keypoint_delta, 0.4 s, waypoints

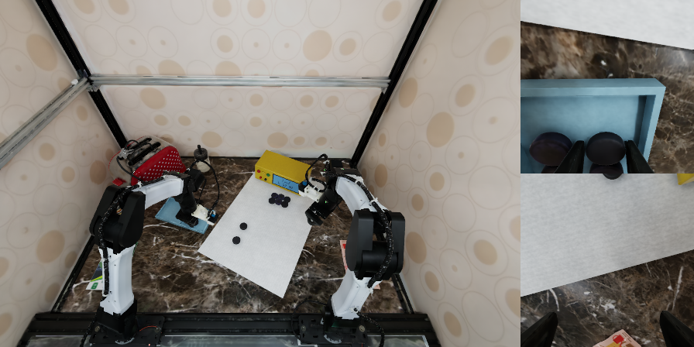R 231 738 466, -12 99 11, 69 0 72, 93. L -254 827 484, 0 100 -2, -32 -2 -95, 36. Camera 845, 1 74 67, 100 -2 0

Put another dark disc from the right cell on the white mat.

R500500500497500497503500503 L500498500505500515495499486
